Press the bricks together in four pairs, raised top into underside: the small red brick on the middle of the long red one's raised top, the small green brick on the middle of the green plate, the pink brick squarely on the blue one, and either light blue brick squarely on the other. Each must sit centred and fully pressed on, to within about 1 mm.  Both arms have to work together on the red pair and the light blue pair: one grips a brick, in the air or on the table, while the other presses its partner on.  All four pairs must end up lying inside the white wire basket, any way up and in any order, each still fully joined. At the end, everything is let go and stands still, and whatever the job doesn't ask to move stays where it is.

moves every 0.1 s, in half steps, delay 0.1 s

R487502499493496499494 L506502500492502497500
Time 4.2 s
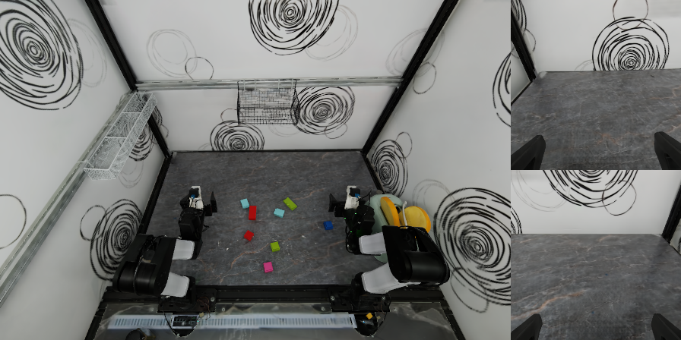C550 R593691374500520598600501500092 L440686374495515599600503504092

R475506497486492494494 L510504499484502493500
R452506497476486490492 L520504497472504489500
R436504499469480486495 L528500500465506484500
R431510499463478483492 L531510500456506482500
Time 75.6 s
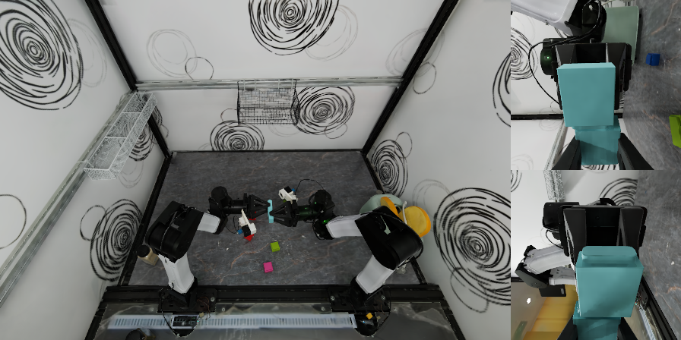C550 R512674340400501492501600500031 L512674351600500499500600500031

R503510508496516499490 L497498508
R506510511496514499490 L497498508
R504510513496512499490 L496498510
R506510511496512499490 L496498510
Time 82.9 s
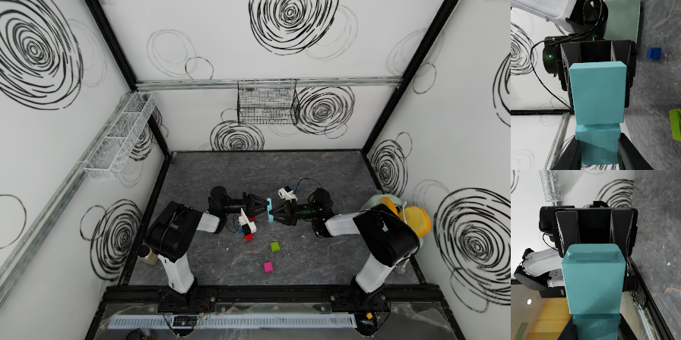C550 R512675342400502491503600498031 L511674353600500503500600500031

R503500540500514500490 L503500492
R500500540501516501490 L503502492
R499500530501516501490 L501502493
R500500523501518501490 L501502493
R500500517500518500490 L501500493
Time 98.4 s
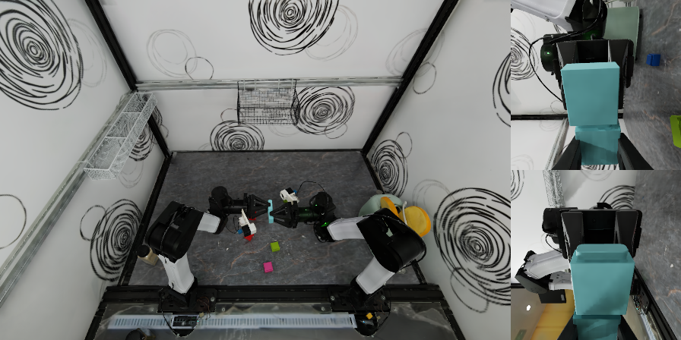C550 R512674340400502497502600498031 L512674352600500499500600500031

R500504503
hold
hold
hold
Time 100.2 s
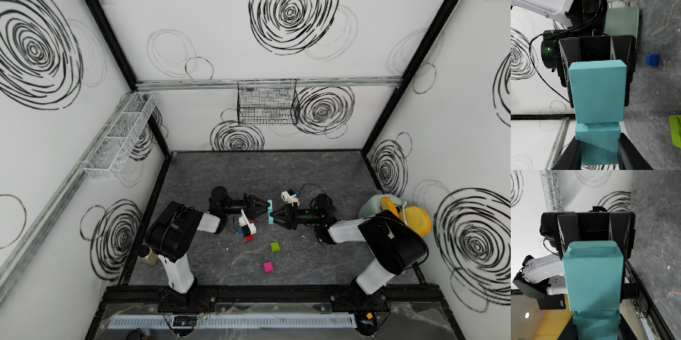C550 R512675339400503501503600497031 L512674351600500499500600500031

R500496489
R499496493
R500498497
hold
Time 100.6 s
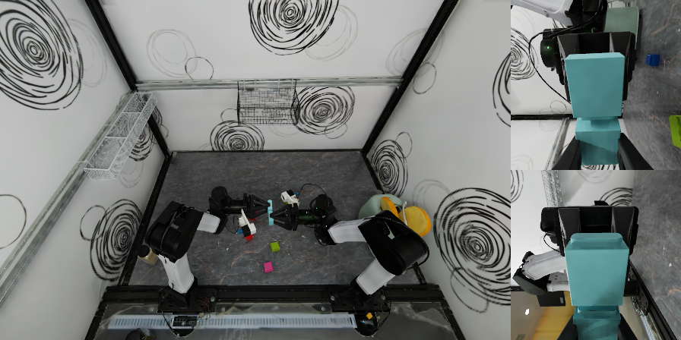C550 R512675338400502498502600498031 L512674351600500499500600500031

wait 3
R500498506
R501496510
R501496513
R501496516
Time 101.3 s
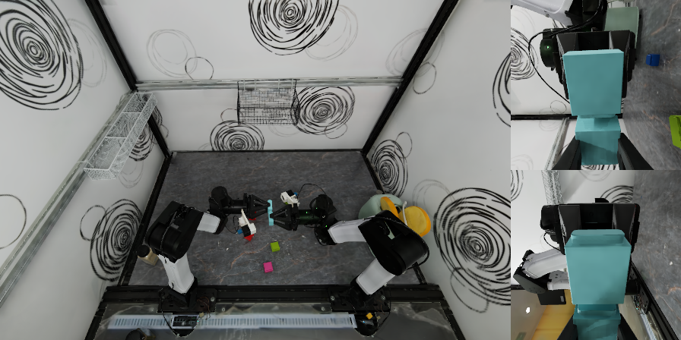C550 R512675338400502497502600498031 L512674351600500499500600500031

R500494520
R500496525
R504498527500500500490
R508504525
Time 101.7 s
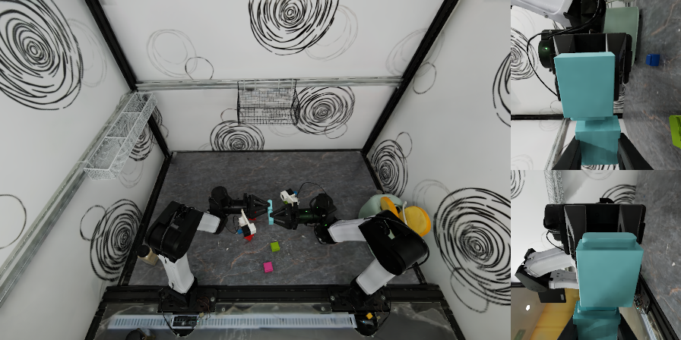C550 R512673339400501497501600500031 L512674351600500499500600500031

R504510521
R497510517
R490508516
R487506516499504499490
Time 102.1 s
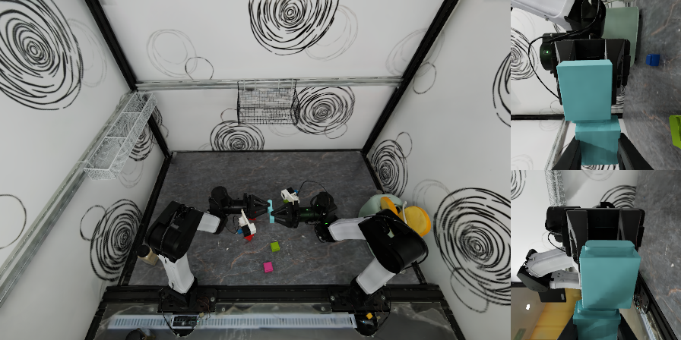C550 R513673340400501496501600499031 L512674351600500499500600500031

R492508517
R496508516
R503510517497502497490
R506510517497500497490
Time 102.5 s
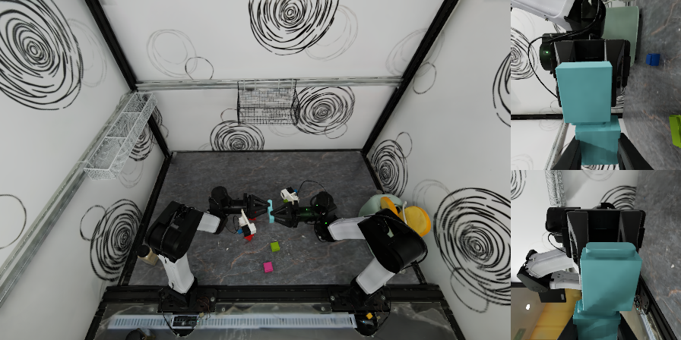C550 R513673340400501496501600500031 L512674351600500499500600500031

R503510517
R499510516
R492512517497504497490
R489514517497506497490
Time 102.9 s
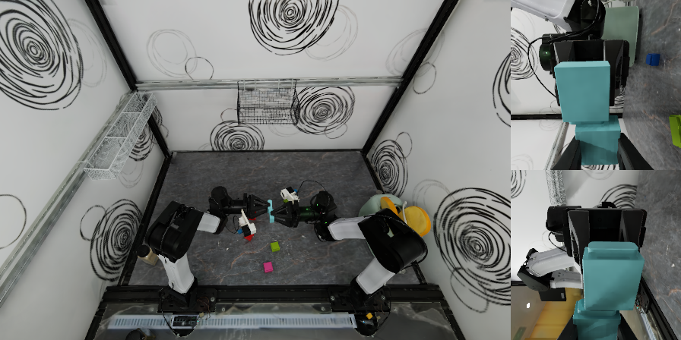C550 R513673340400501495501600500031 L512674351600500499500600500031

R493514518497506497490
R497512520
R503512520497502497490
R506512520
R501512518
R499512518
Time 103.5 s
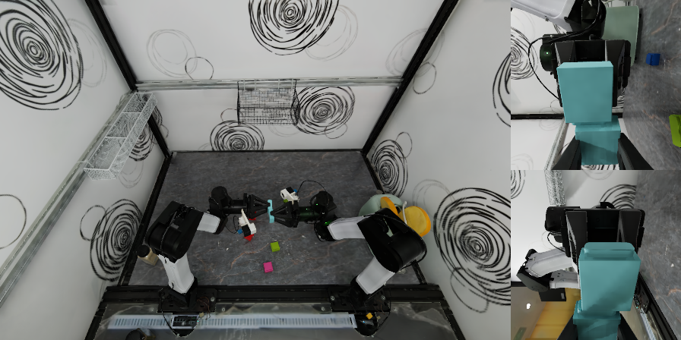C550 R513673340400501495501600499031 L512674352600500499500600500031

R493512518499506499490
R489514520499506499490
R493512518
R497510520
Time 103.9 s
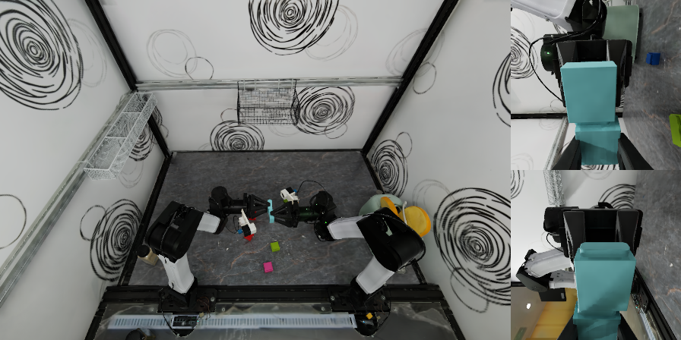C550 R513674340400502495502600499031 L512674352600500500500600500031

R501506527499504499490
R506504534499502499490
R499504538
R494508542499506499490
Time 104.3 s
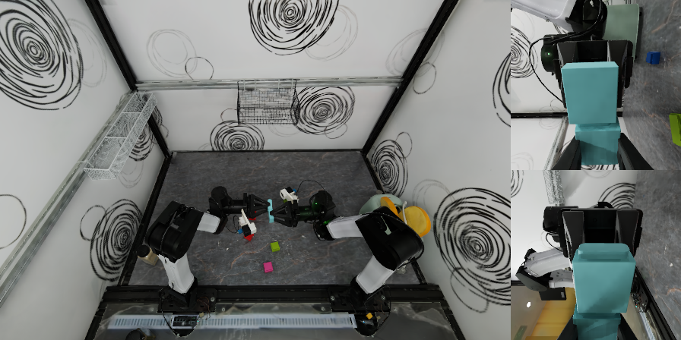C550 R513674341400501493501600499031 L512674352600500501500600500031

R496508541499508499490 L503500494
R500508542499510499490 L504500493
R506508540497510497490 L503500492
R511508540496508499490 L504500490
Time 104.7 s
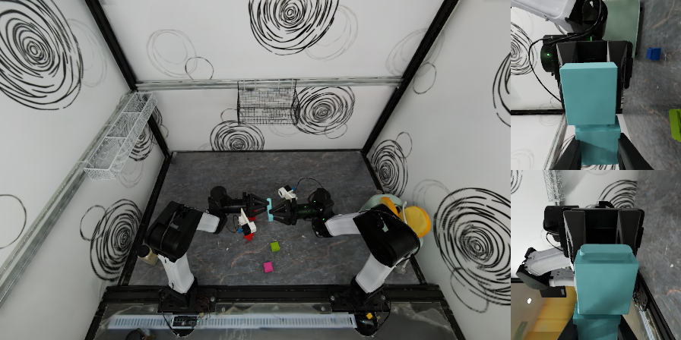C550 R512674342400501491501600499031 L511674353600500503500600500031

R510508538496510499490 L504500490
R510508538499512499490 L503500492
R503508540499514499490 L503500492
R499508538499516499490 L503500494
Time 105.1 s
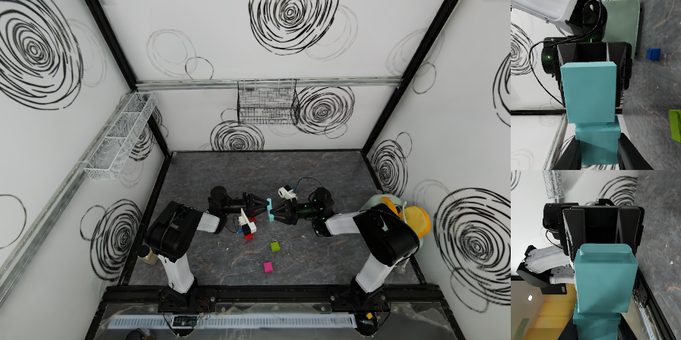C550 R513674341401501489501600499031 L511674353600500502500600500031

R499508530499516499490 L503500494
R499508521499516499490 L503500494
R499508516499516499490 L503500494
R500508511499518499490 L503500494
R500506511499518499490
R500502511500518500490
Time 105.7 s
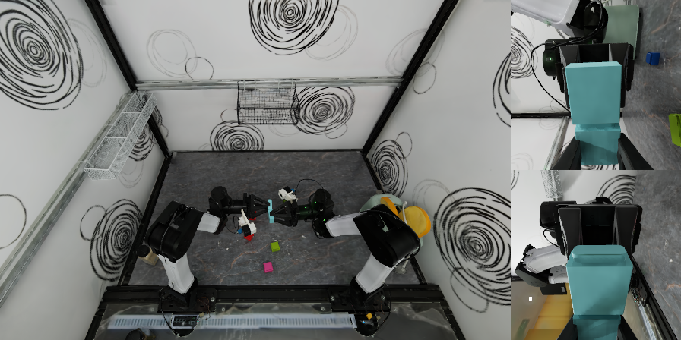C550 R513675340401502490502600498031 L512674351600500499500600500031

R500500508500516500490 L497500508
R501500510500514500490 L497500508
R500500511500512500490 L497500511500494500490
R500500514500510500490 L497500511500494500490
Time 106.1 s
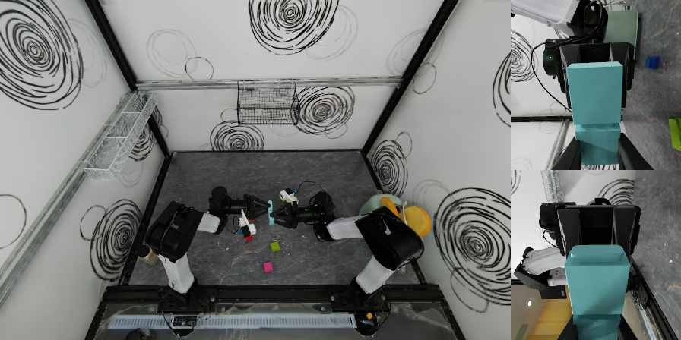C550 R513675339400502493502600498031 L512674351600500497500600500031

R500500514500510500490 L497500511500494500490
R501500513500510500490 L497500511500494500490
R501500513500508500490 L499500510
R501500510500506500490 L499500507
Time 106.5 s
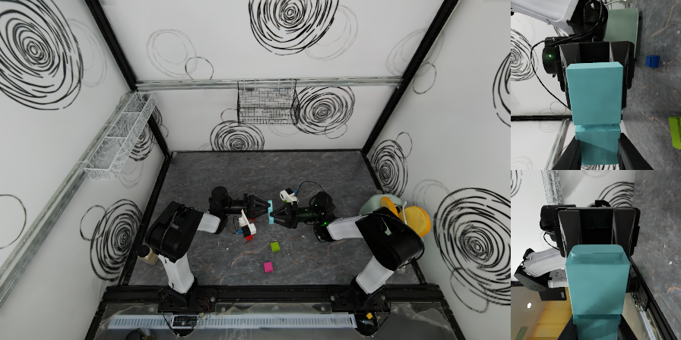C550 R513675340400502495502600498031 L512674351600500499500600500031

R500500508 L499500504
R500500506
R501500504
hold
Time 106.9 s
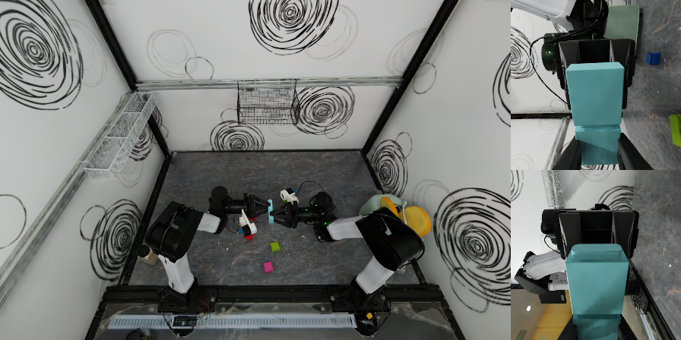C550 R512675340400502497502600498031 L512674352600500500500600500031

hold
R501500507
R504502516
R500500517
R496500521
R501502524
R507504527 L500502497
R504504530 L503504494
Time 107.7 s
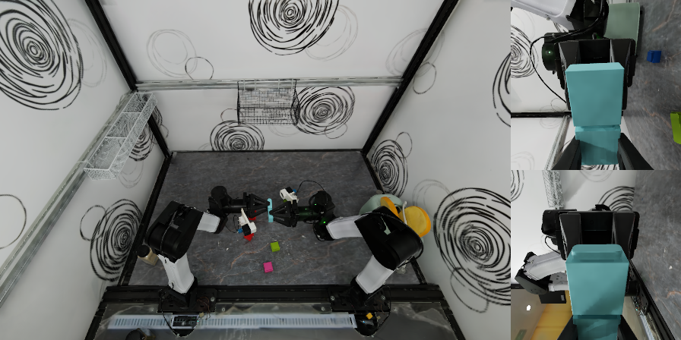C550 R512674341400502496502600498031 L512674352600500501500600500031

R499504535 L503502494
R497504537 L501504493
R500504537 L501502493
R508504534 L504504490
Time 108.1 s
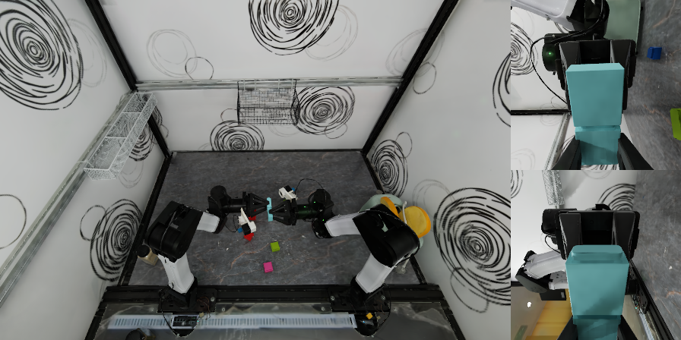C550 R512674342400501493502600499031 L511674354600500503500600500031

R513504533499504499490 L506502489
R511504528 L504502490
R508504528 L501502493
R504502530499508499490 L500502494
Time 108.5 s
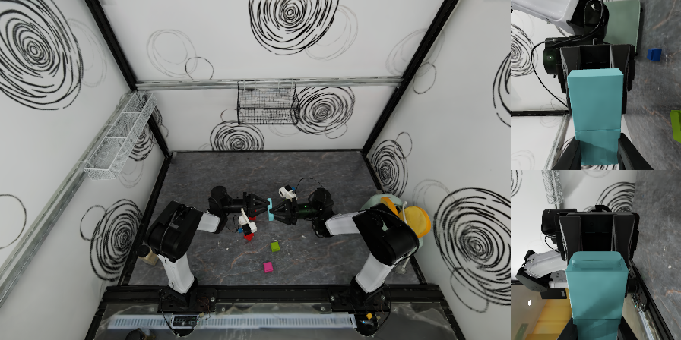C550 R512675342400502492502600498031 L512674353600500502500600500031

R500502531500510500490 L500502494
R499502518500510500490 L500502494
R500502511500510500490 L500502494
R500502506500510500490 L500502494
R500502500500512500490 L500502494
R500502494500512500490 L500500494
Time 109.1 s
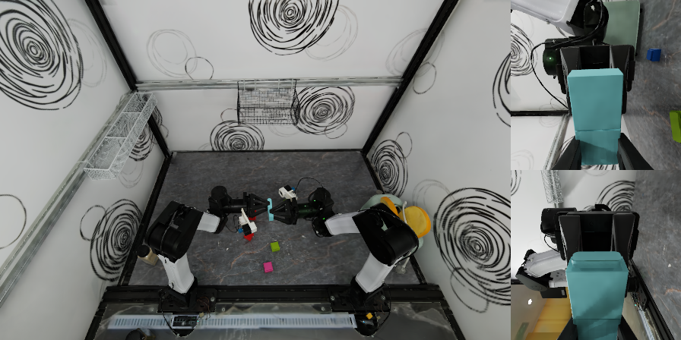C550 R512675342400502492502600498031 L512674353600500501500600499031

R500500492500510500490
R500500489500508500490
R500500492500506500490 L499500504
R500500494 L497500506
